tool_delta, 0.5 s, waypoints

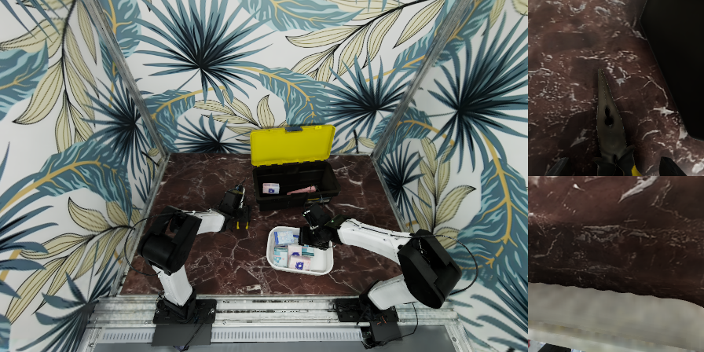R 187 844 344, -19 96 20, 97 21 -11, 58. L -79 854 488, 25 77 59, 97 -16 -20, 62. Camera 880, 1 78 63, 100 -2 0

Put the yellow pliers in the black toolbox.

R494507511499497499501 L500500508502500499501
